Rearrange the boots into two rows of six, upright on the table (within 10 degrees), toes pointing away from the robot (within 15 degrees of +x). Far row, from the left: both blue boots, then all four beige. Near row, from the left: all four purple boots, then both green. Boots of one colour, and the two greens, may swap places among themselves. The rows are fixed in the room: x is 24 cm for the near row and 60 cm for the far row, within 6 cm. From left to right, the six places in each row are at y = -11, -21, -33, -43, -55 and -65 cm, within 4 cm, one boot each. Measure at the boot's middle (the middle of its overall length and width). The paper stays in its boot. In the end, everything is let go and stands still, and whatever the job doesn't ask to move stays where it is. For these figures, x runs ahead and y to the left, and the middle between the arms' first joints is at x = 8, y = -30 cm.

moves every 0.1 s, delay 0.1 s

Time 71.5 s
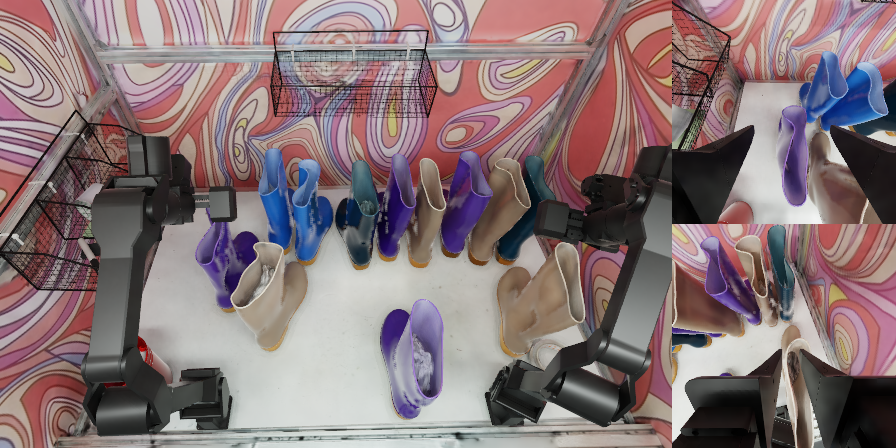C549 R606631363506582557597508478025 L433632377500568573600499501086

R443481479512489505500
R445491480507486507500
R451497481504485508500
R457501482501485507500
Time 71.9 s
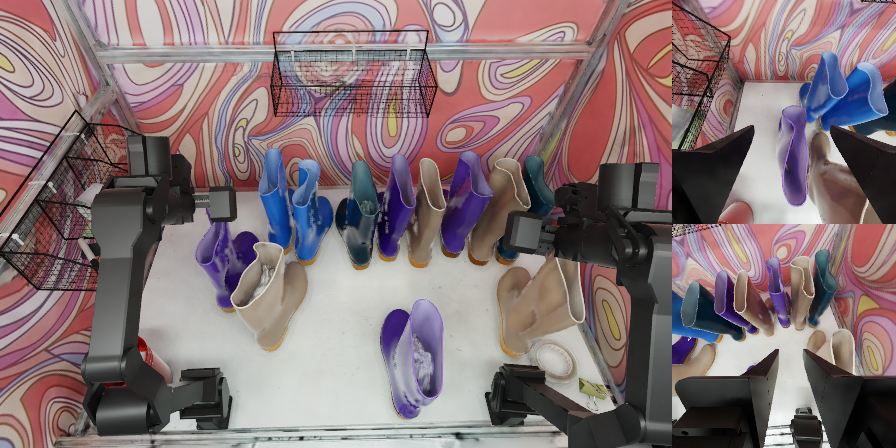C549 R584624354491573568599516496027 L433632377500568573600499501086

R460502482500484507500
R463504482498484506500
R463505482498484505500
R464508481497484503500
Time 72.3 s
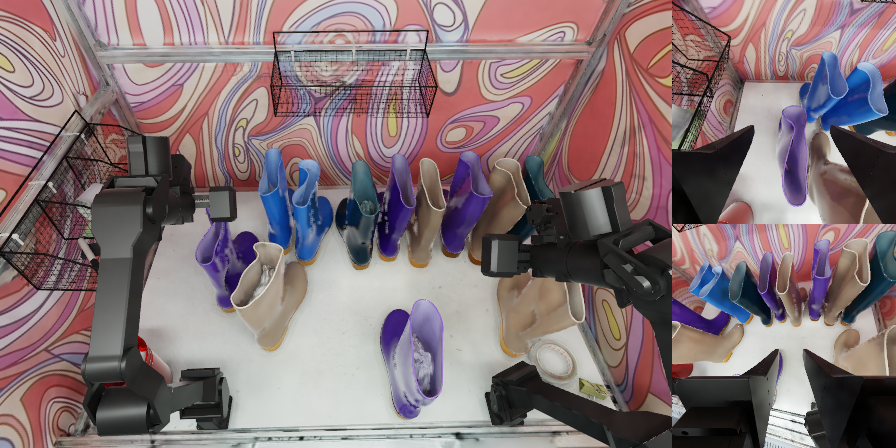C549 R567625347469572563595525518027 L433632377500568573600499501086

R466509481496485502500
R466513480495486500500
R465516479495487498500
R468521480496491494500
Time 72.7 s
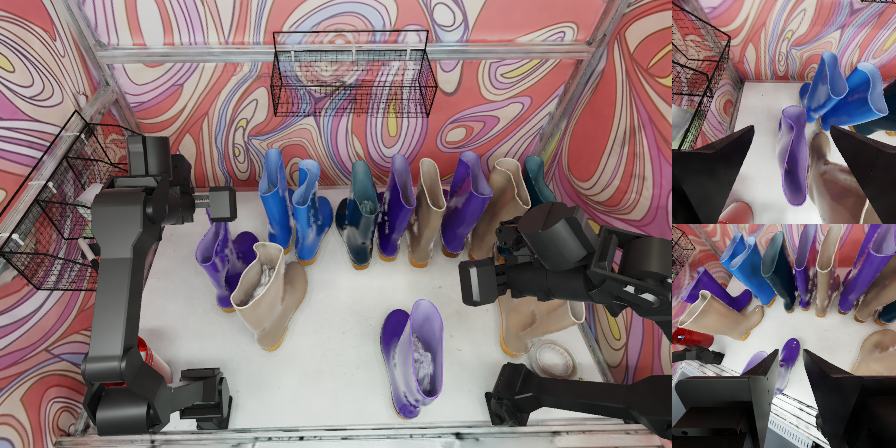C549 R555628339456573552589528535027 L433632377500568573600499501086

R472526483497495491500
R482523489498498491500
R490518495499500493500
R496509498500501496500
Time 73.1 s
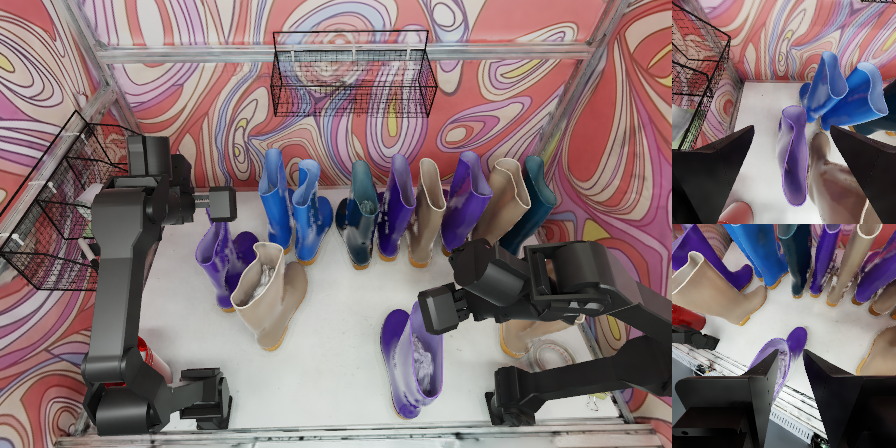C549 R542639333462581545589520541027 L433632377500568573600499501086

R500503499
R500500500
hold
hold
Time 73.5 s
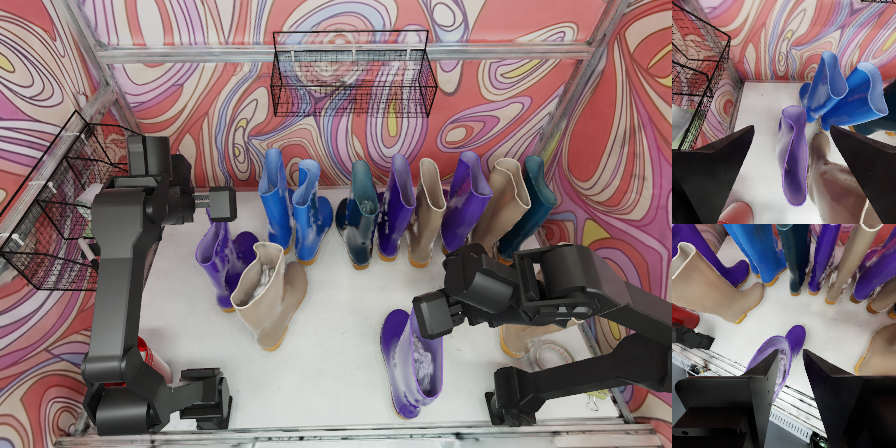C549 R542640332464582545590517540027 L433632377500568573600499501086

R499503500
R498507499500501498500
R498513500499502495500
R498517501499503494500
R498519501495502493500
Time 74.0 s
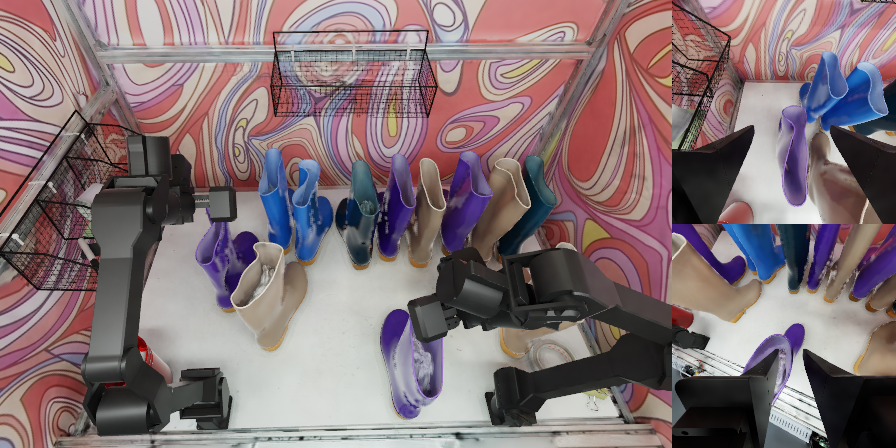C549 R541644332468583545591514539027 L433632377500568573600499501086

R497518501490500494500
R498514501493500497500
R498511500
R499506500501500500473
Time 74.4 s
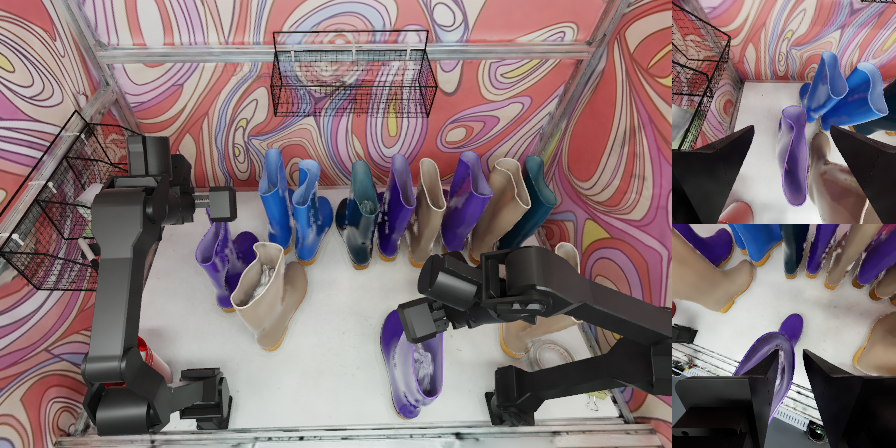C549 R540651333474589538592511537027 L433632377500568573600499501086

R500502501500501500473
R501500500500500500487
R501500500500500500495
R500500501500500500495
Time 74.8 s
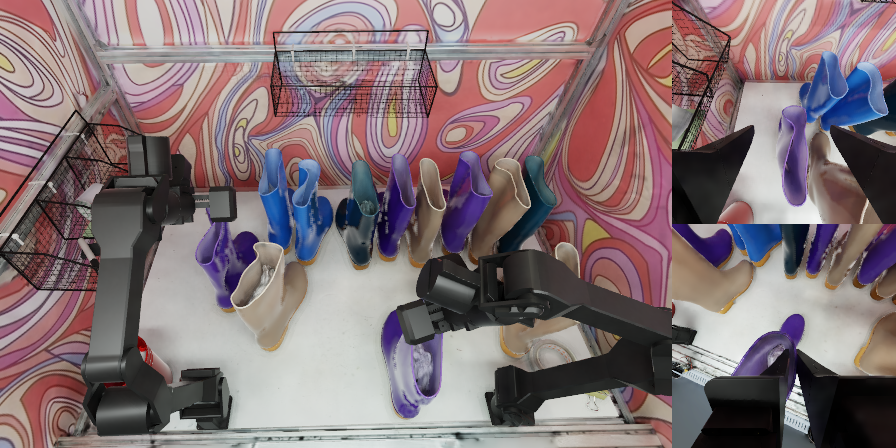C549 R540651333474589538592511537005 L433632377500568573600499501086

hold
R500496500500500501496
R500492500499500502496
R500488500498500504496
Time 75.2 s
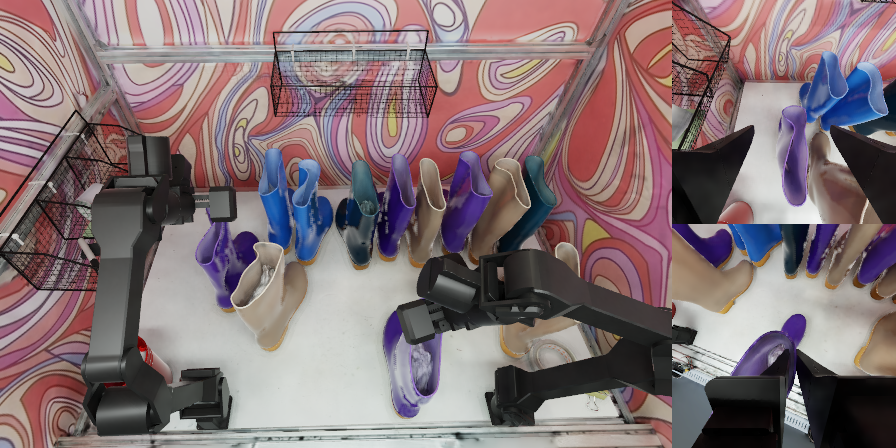C549 R540651333473589538592512536004 L433632377500568573600499501086

R500487500498500505497
R499491500499500504497
R499496500
hold
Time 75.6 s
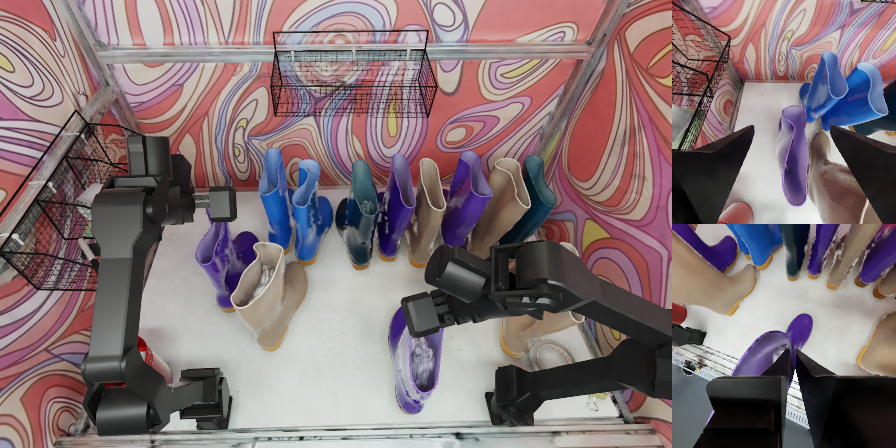C549 R540647333470588536592516536003 L433632377500568573600499501086

hold
hold
R499498499
hold
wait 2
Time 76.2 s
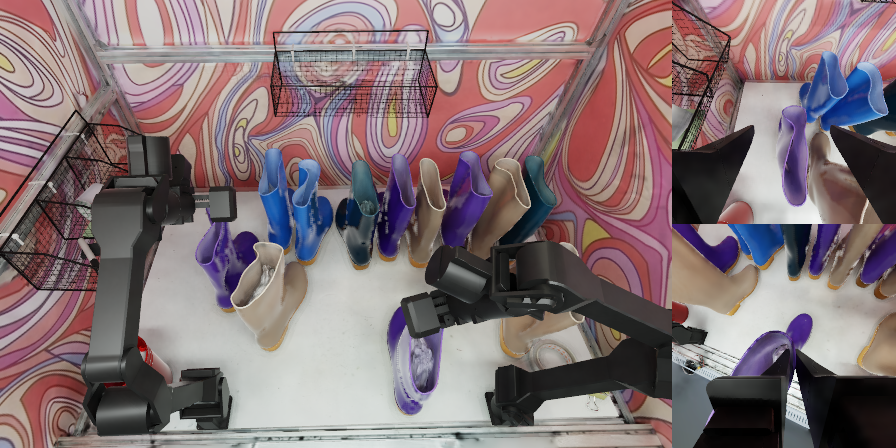C549 R540647333470588536592517536003 L433632377500568573600499501086

hold
R496498501
R492496502
R482492504499499501497
R473490505498498502497
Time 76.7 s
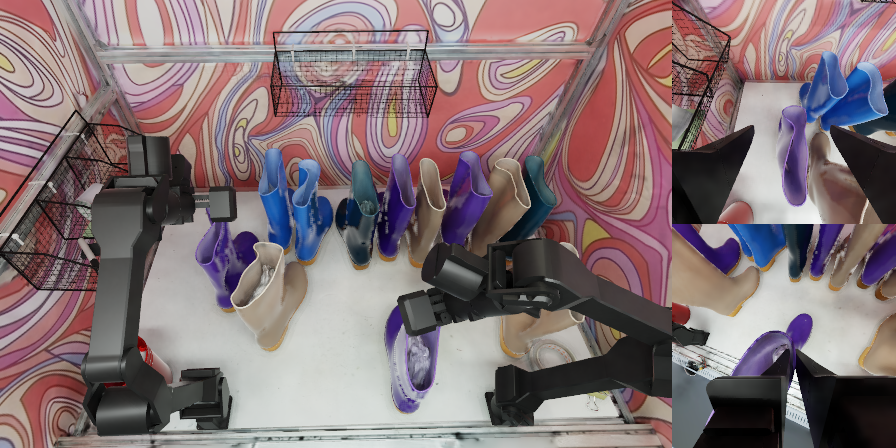C549 R538646333469588536592517536003 L433632377500568573600499501086

R462489507498497502497
R454489508499496501497
R446491508500495500497
R441494508500495500497
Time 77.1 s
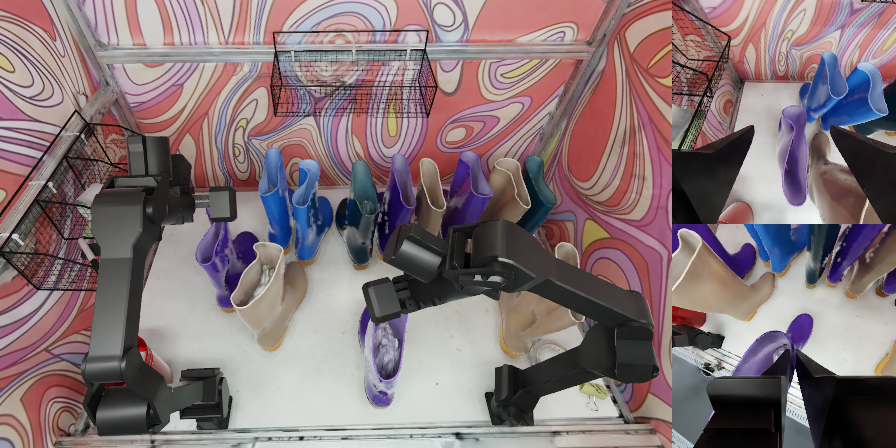C549 R522642336466588533590520539003 L433632377500568573600499501086

R444500507500495500497
R448502507501495500497
R458508505501496500497
R466512504500497500497
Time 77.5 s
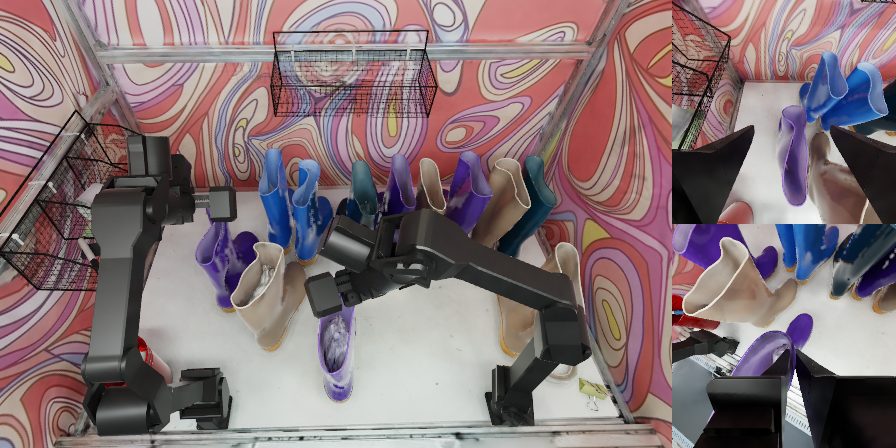C549 R500643339464588531587519546003 L433632377500568573600499501086

R479517503
R488519503
R495517501
R499512500
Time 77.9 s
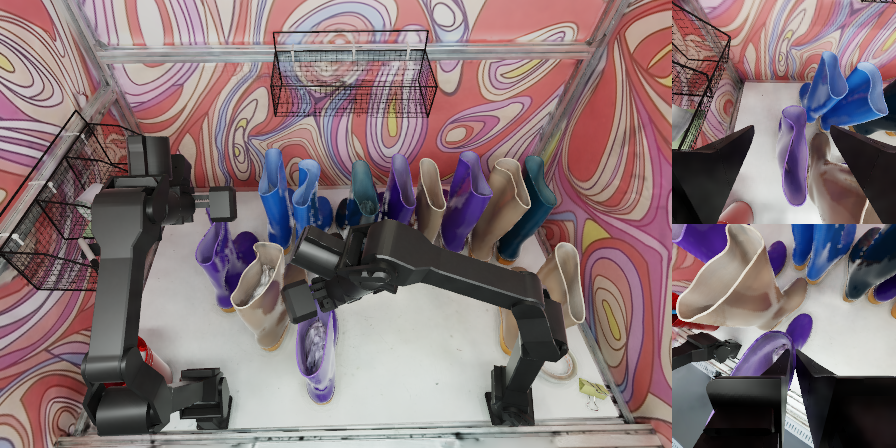C549 R492650340464588530586519547003 L433632377500568573600499501086

R501505499500500500524
R501503499500500500524
R500502500500500500520
hold
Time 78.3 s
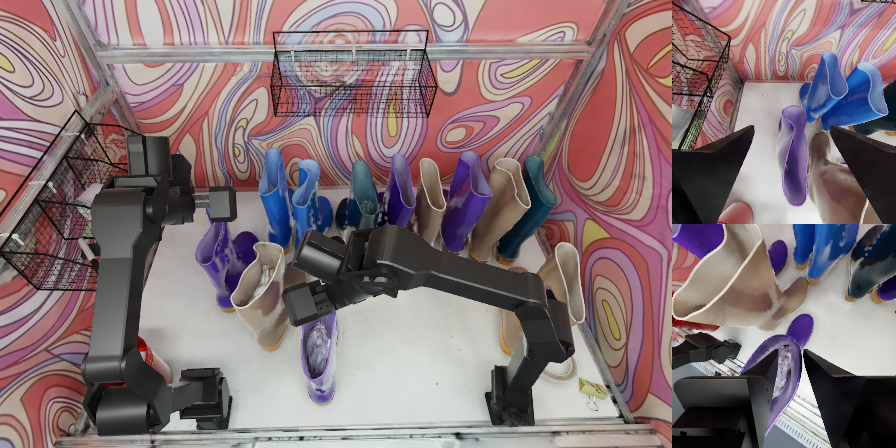C549 R492651340463588530586520547028 L433632377500568573600499501086

hold
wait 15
R502493500
R504486500
R506476499500500500540
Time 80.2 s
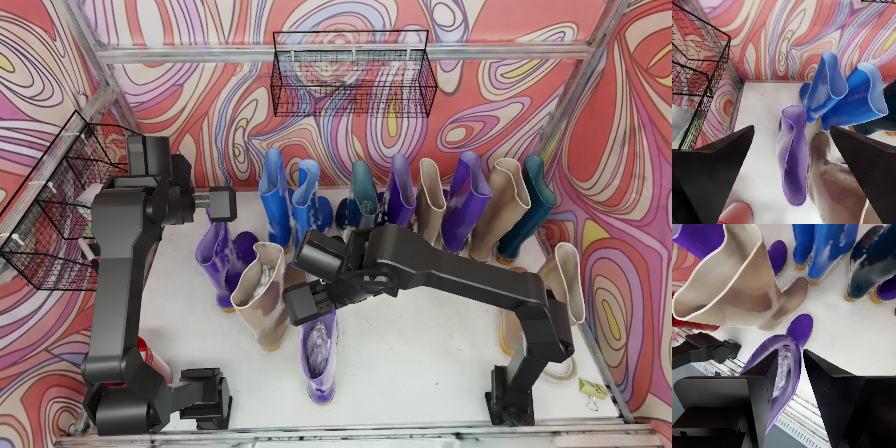C549 R492650340463588530586520547028 L433632377500568573600499501086

R507470498500500500540
R514464506501499502527
R522461514503498504506
R533464530505499505500
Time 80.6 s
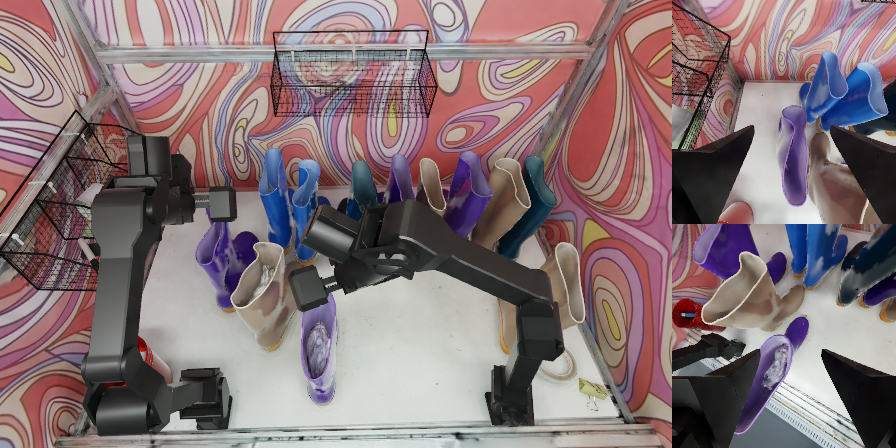C549 R496637342461587531585521548070 L433632377500568573600499501086

R541468540506499505500
R547476548506500503500
R549482550506501502500
R550488552506503501500
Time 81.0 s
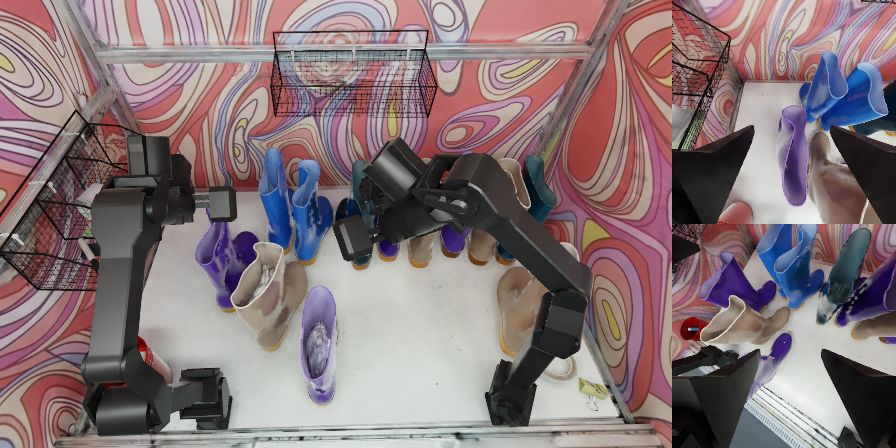C549 R513625358456582537584522550070 L433632377500568573600499501086

R549491553506503500500
R549494554506504499500
R550495554507504499500
R549499555508504499500
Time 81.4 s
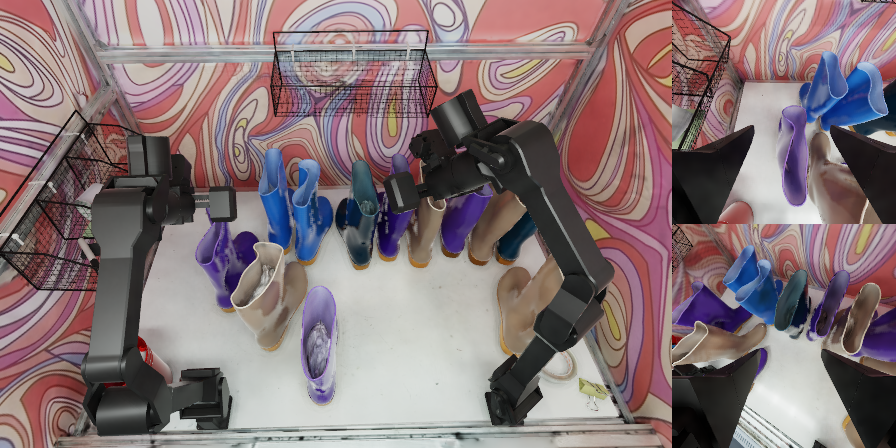C549 R534621380458578546586519547070 L433632377500568573600499501086

R548501555508503499500
R547504555508503499500
R548506556508503499500
R547510556508502498500
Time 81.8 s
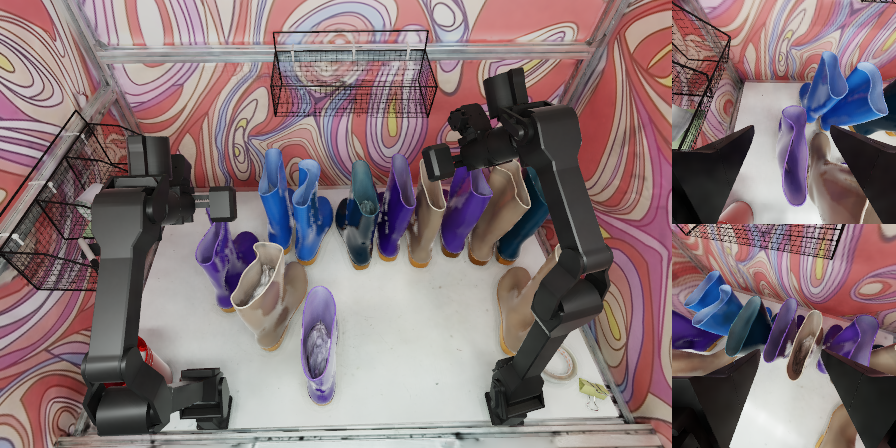C549 R554622402461573556589513544070 L433632377500568573600499501086

R546512556508501497500
R541518554506500496500
R538523552505499496500
R526528540501498497500
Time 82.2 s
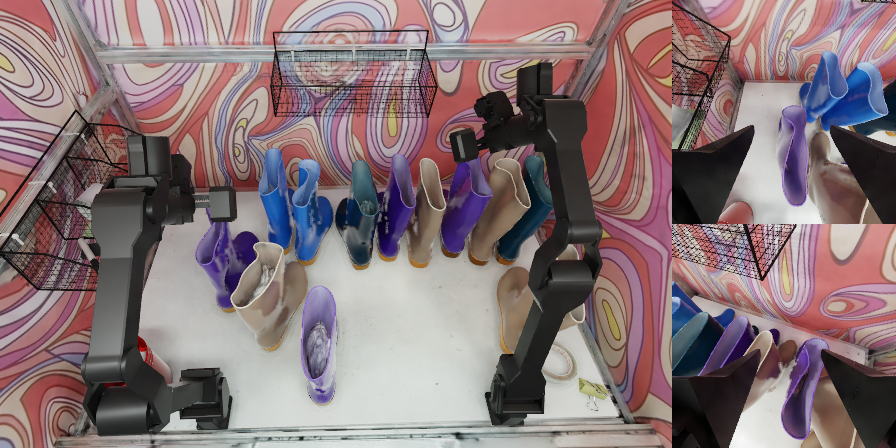C549 R572629424465569563590506544070 L433632377500568573600499501086

R517530530498499497500
R508523517497499498500
R503516510498499498500
R500508504
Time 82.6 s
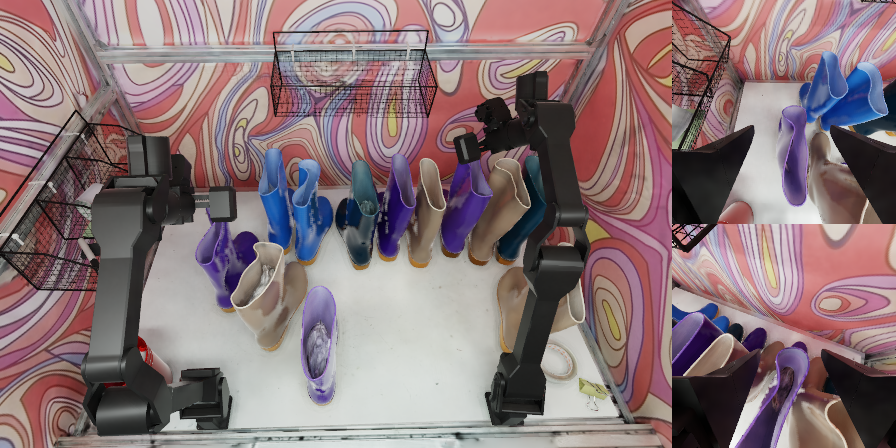C549 R578640434466572561589504545070 L433632377500568573600499501086

R500503502
hold
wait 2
R499505503499500500500
R499510505497499501500
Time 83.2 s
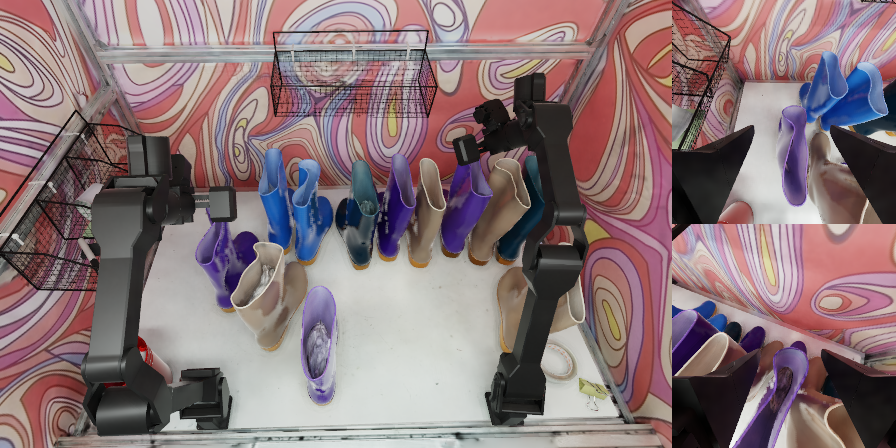C549 R578641435466572560589503545070 L433632377500568573600499501086

R498518506497499500500
R497522505497499499500
R498519504
R498515503
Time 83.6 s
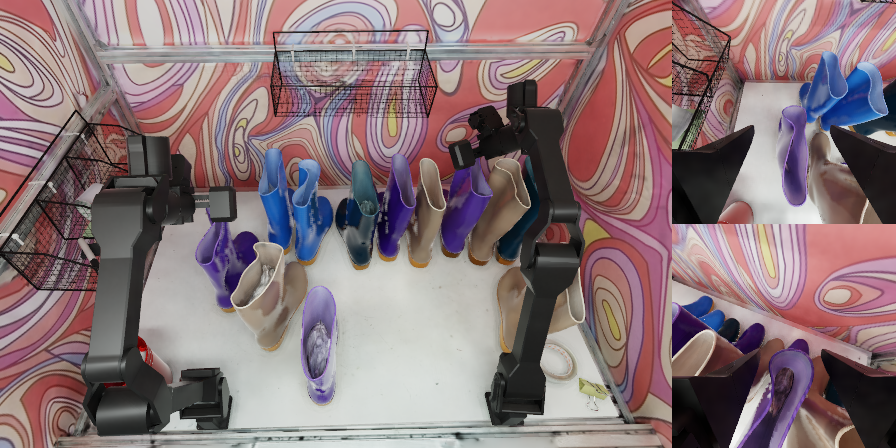C549 R577648437466575557589505546070 L433632377500568573600499501086

R498508501500500500460
R500502501500501500460
R500500500500500500460
R500499500500500500460
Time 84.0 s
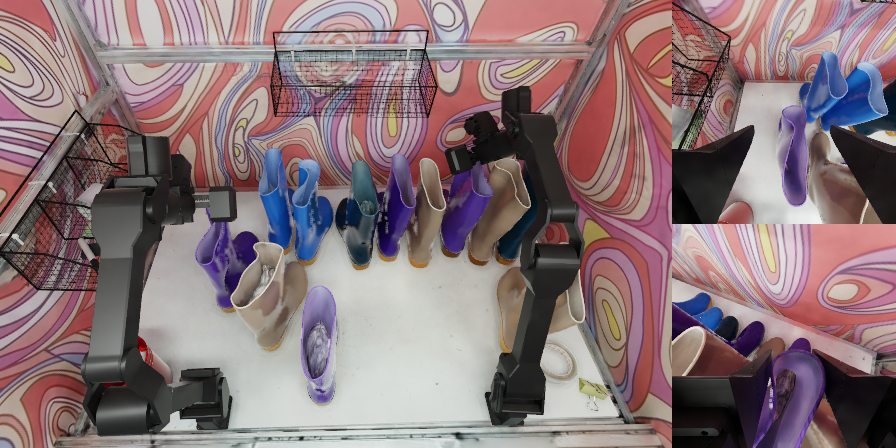C549 R577651438466575557588505547041 L433632377500568573600499501086

R501499500500500500460
R501500500500501500460
R501495500
R500492500
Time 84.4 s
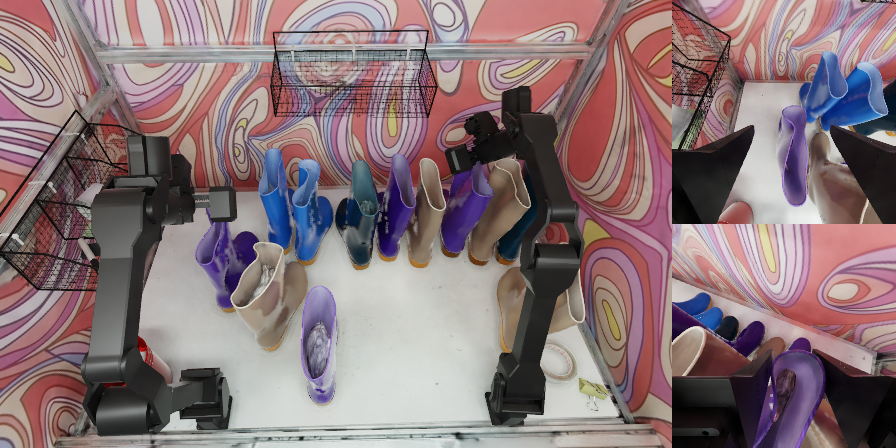C549 R577651438466575557588505546040 L433632377500568573600499501086

R500488500
R500485500
R500489500
R499495500
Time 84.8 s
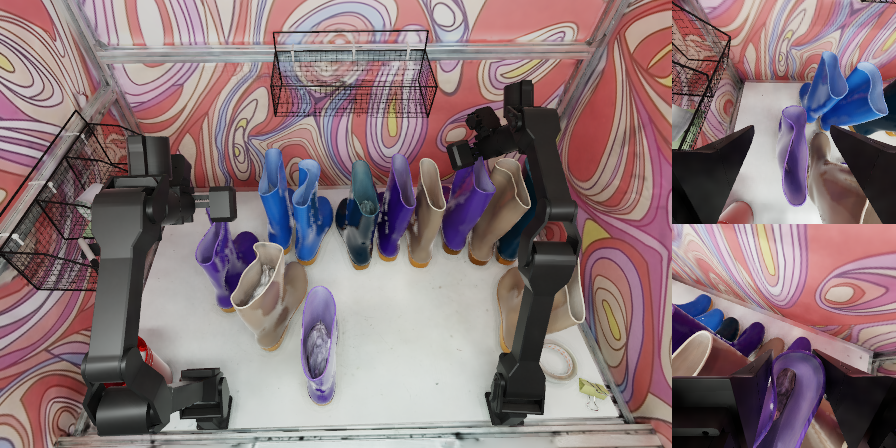C549 R577648438467575557589505546040 L433632377500568573600499501086

R499497500
R499497500
R500497500
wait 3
R500496499501500500490
R500494497
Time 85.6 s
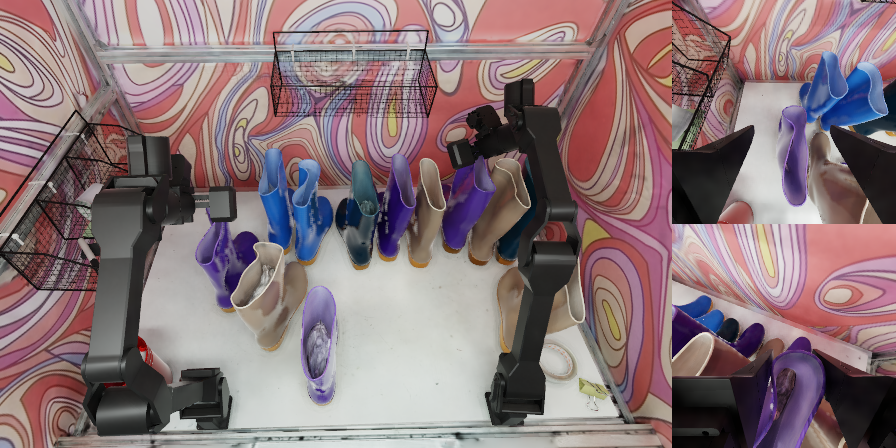C549 R577647438467575557589505546040 L433632377500568573600499501086

R499489495502500500490
R498484493503501500490
R497479487503502500490
R496475483503503500490
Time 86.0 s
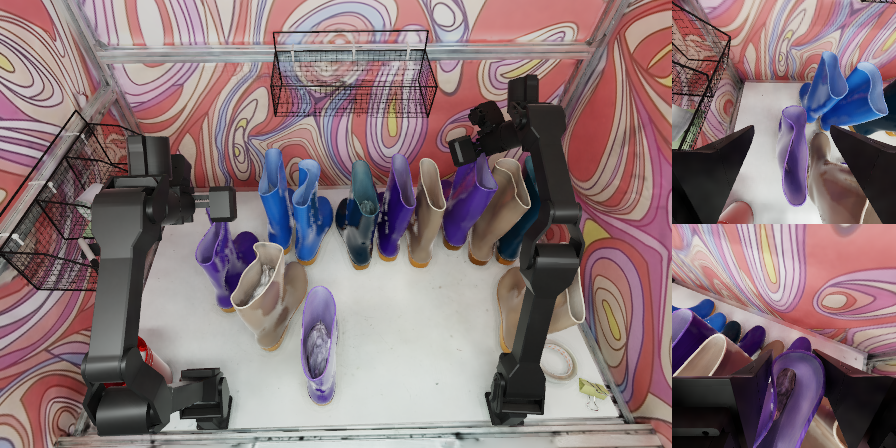C549 R577642436467573560589503545040 L433632377500568573600499501086

R495475474501503500490
R493475467
R492478455498499499490
R492484447496496499490
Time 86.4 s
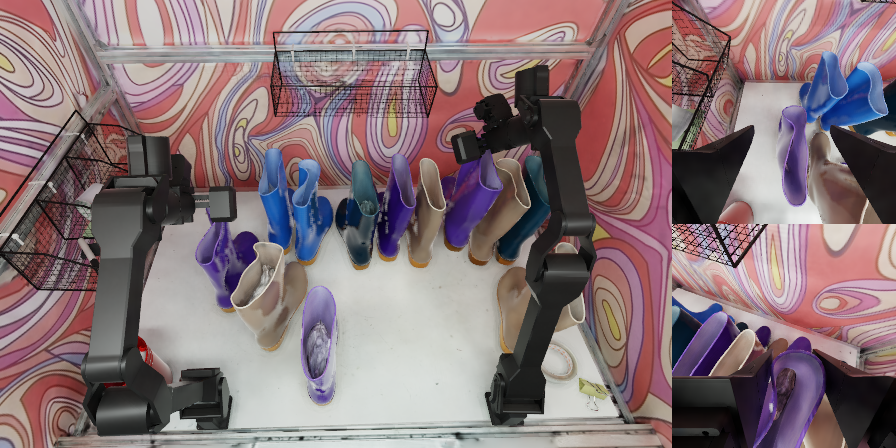C549 R574631424469572562591502542040 L433632377500568573600499501086

R493492446495496499490
R495498449495497499490
R495505452495499499490
R494510452494501500490
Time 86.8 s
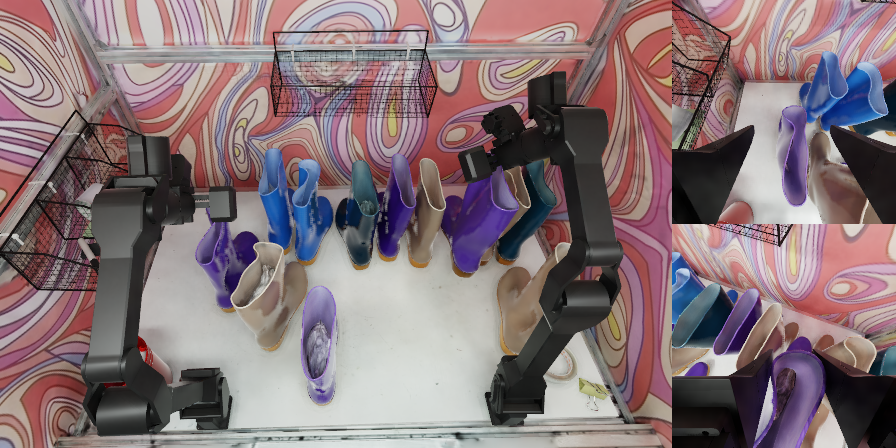C549 R572627403468576556589504546040 L433632377500568573600499501086

R490516450495502500490
R488520448497503500490
R480522450499503500490
R473521454501503500490
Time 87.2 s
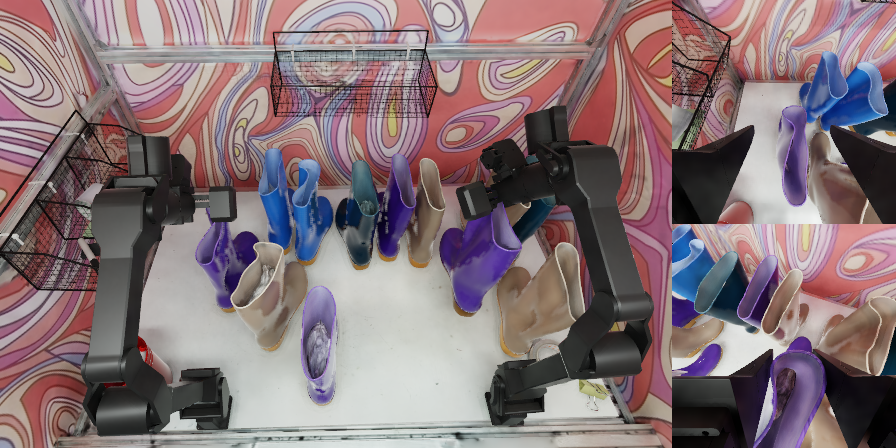C549 R567633382470579553590505544040 L433632377500568573600499501086

R466517462501501501490
R462514468501499501490
R453510476501496500490
R447508481501495500490
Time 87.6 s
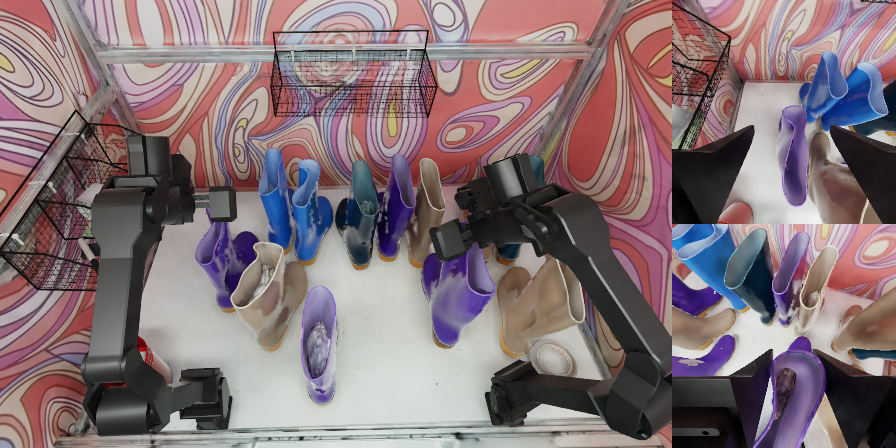C549 R553638367469578555590504544040 L433632377500568573600499501086

R442505487501496500490
R440505491501498500490
R446505494
R453505496
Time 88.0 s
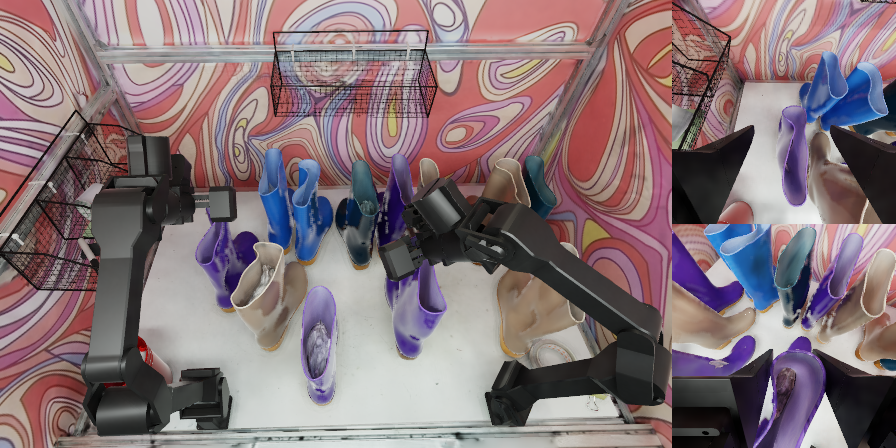C549 R529641361467577555587503549040 L433632377500568573600499501086

R463507498500502500490
R470510498500503500490
R482510499
R489509500
